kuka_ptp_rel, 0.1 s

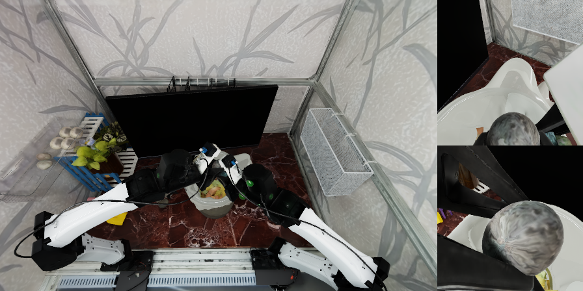R joints 47 52 61 -34 0 0, 211 -81 333, 63 66 -42, 72 -69 0, 23. L joints -61 79 85 -29 -7 -2, 224 -63 375, 55 -74 -40, -81 -58 -3, 38. Camera -122 -65 894, 65 -1 -76, -1 -100 0

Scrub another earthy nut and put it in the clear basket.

R: PTP_REL {A1 0.04, A2 0.03, A3 -0.06, A4 0.03, A5 0.04, A6 0.02}
R: GRIP(0.0)
L: PTP_REL {A1 2.74, A2 -0.91, A3 -1.09, A4 0.26, A5 2.96, A6 1.22}
L: GRIP(0.0)
